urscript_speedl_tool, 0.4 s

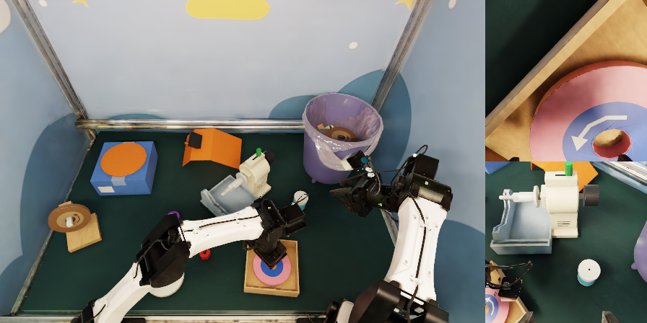R 266 606 420, -58 57 58, 71 0 70, 42. L 84 839 335, 6 100 4, 65 -1 -76, 61. Camera 882, 1 76 64, 100 -2 0

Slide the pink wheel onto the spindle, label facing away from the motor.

speedl(in_tool([0.000, 0.000, 0.000, 0.00, 0.00, 0.00]), a=5) # right
rq_move(142) # right
speedl(in_tool([0.000, 0.000, 0.027, 0.00, 0.00, 0.00]), a=5) # left
rq_move(85) # left
